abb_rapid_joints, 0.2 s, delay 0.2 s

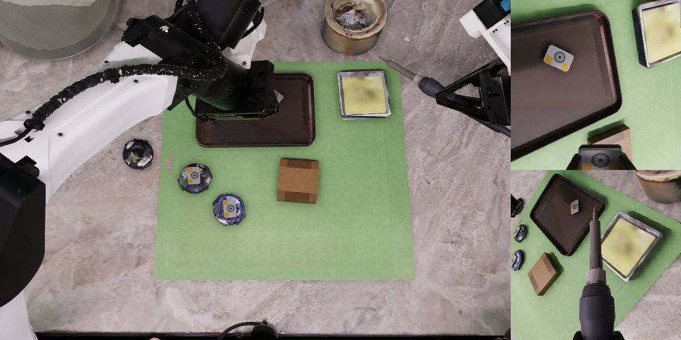R joints -11 105 72 -55 -51 -43, 350 -240 124, 18 76 -63, 60 -59 -54, 18. L joints -33 113 85 -40 19 -30, 347 0 99, 12 -47 -87, -18 -88 45, 25. Camera 0 5 859, 32 1 -95, 0 -100 -1
T_ROB_R: MoveAbsJ [-10.7,105.0,71.9,-55.4,-51.1,-43.0], vmax, fine, tool0;
T_ROB_R: g_MoveTo 18.0;
T_ROB_L: MoveAbsJ [-33.5,112.9,85.5,-39.9,19.0,-29.9], vmax, fine, tool0;
T_ROB_L: g_MoveTo 24.9;

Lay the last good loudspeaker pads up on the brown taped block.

T_ROB_R: g_MoveTo 0.0;
T_ROB_L: MoveAbsJ [-33.8,108.3,83.6,-34.3,24.0,-32.7], vmax, fine, tool0;
T_ROB_L: g_MoveTo 18.2;
